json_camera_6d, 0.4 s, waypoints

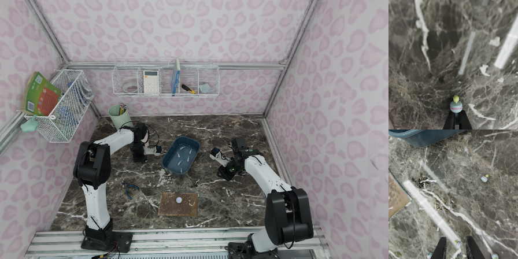R 124 211 843, -43 45 78, 65 -44 62, 23. L -286 174 976, 0 66 75, 27 73 -63, 7. Camera 877, 0 -64 -76
{"right": {"position": [0.124, 0.211, 0.843], "rotation": [-0.625, -0.773, 0.104, 0.650, -0.442, 0.618], "gripper": 0.023}, "left": {"position": [-0.286, 0.174, 0.976], "rotation": [0.964, -0.199, 0.177, 0.266, 0.728, -0.632], "gripper": 0.007}}

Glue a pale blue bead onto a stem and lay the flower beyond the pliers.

{"right": {"position": [0.126, 0.210, 0.843], "rotation": [-0.623, -0.774, 0.113, 0.655, -0.438, 0.616], "gripper": 0.024}, "left": {"position": [-0.286, 0.175, 0.977], "rotation": [0.964, -0.194, 0.181, 0.265, 0.728, -0.632], "gripper": 0.000}}
